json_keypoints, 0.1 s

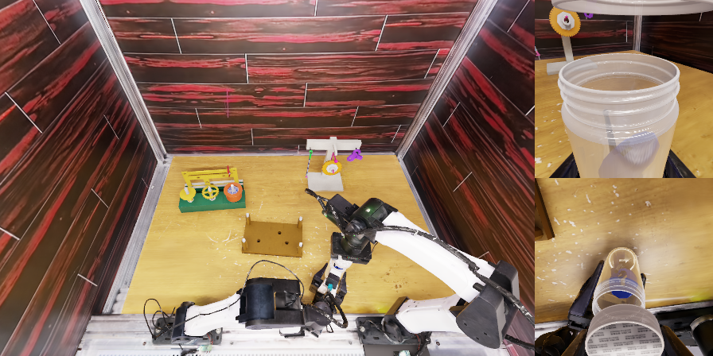R 164 -159 156, 0 1 -100, -17 -99 -1, 55. L 161 -154 49, 86 -50 -3, -50 -86 1, 55. Camera -124 62 885, 63 0 -77, 0 -100 -1
{"right": {"points": [163.9, -160.6, 276.4, 170.1, -122.5, 156.7, 157.5, -196.5, 156.0]}, "left": {"points": [57.1, -93.3, 52.3, 142.0, -186.1, 49.3, 179.6, -121.4, 48.3]}}

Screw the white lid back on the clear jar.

{"right": {"points": [161.6, -154.4, 268.9, 164.6, -136.4, 149.1, 158.4, -170.0, 148.8]}, "left": {"points": [57.1, -93.3, 52.3, 152.2, -168.4, 49.0, 169.4, -139.0, 48.5]}}
